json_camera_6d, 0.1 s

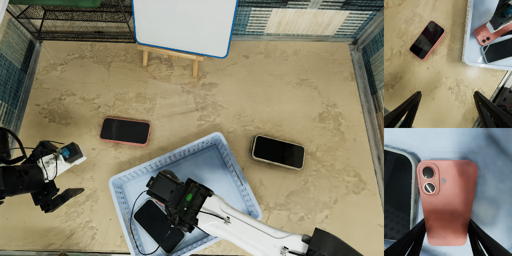R -17 213 708, -10 26 96, 49 -83 28, 74. L -295 110 612, 37 7 93, 50 83 -26, 93. Camera 756, -1 -32 -95
{"right": {"position": [-0.017, 0.213, 0.708], "rotation": [-0.867, -0.495, 0.048, 0.488, -0.827, 0.279], "gripper": 0.074}, "left": {"position": [-0.295, 0.110, 0.612], "rotation": [0.781, -0.561, -0.275, 0.501, 0.825, -0.260], "gripper": 0.093}}

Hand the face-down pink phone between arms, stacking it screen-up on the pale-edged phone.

{"right": {"position": [-0.015, 0.213, 0.704], "rotation": [-0.866, -0.497, 0.062, 0.493, -0.823, 0.282], "gripper": 0.063}, "left": {"position": [-0.295, 0.125, 0.595], "rotation": [0.716, -0.620, -0.321, 0.552, 0.784, -0.283], "gripper": 0.094}}
